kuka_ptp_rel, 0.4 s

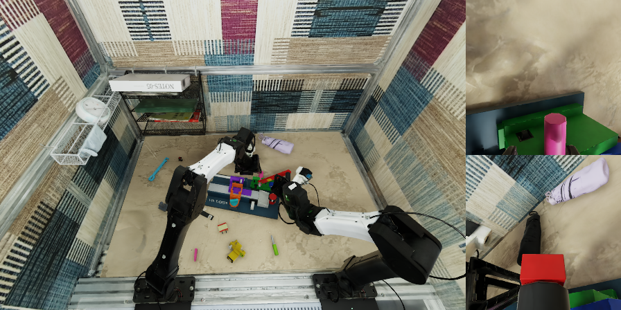R joints 40 85 31 34 31 59, 358 -116 140, 94 12 -32, -15 -70 -70, 16. L joints -33 131 115 -51 22 -28, 422 -33 92, 9 -51 -85, -17 -85 49, 35. Camera -109 69 863, 63 0 -78, -2 -100 -1

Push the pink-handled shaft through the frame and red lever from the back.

R: GRIP(10.5)
L: PTP_REL {A1 2.38, A2 -5.95, A3 -4.94, A4 0.23, A5 3.11, A6 12.61}
